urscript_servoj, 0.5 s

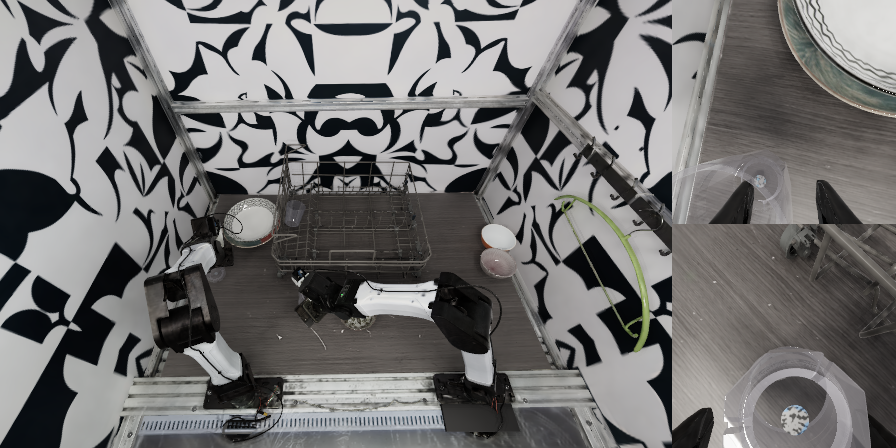R joints 66 114 78 -20 11 15, 233 132 67, 39 42 -82, 73 -68 0, 86. L joints 20 98 61 -22 -4 10, 385 443 74, 44 21 -87, 19 -97 -14, 40. Camera -129 63 888, 63 -1 -78, -2 -100 0
servoj([1.1562, 1.9980, 1.3580, -0.3479, 0.1836, 0.2580]) # right
rq_move(3) # right
servoj([0.3459, 1.7132, 1.0687, -0.3819, -0.0686, 0.1712]) # left
rq_move(138) # left

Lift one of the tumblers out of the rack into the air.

servoj([1.1719, 1.8378, 1.3422, -0.4775, 0.1948, 0.2721]) # right
rq_move(0) # right
servoj([0.3465, 1.6511, 1.0879, -0.4711, -0.0612, 0.1691]) # left
rq_move(137) # left
